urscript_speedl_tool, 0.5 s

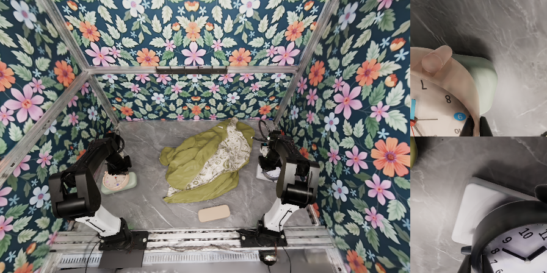R 324 796 430, 0 100 -1, 100 0 4, 11. L -401 778 402, 2 100 2, 91 -3 42, 5. Camera 857, 0 77 64, 100 0 0

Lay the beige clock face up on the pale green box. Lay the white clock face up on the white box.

speedl(in_tool([0.000, -0.002, 0.002, -0.01, -0.01, -0.01]), a=5) # right
rq_move(179) # right
speedl(in_tool([-0.001, -0.001, 0.000, 0.00, 0.00, 0.00]), a=5) # left
rq_move(195) # left
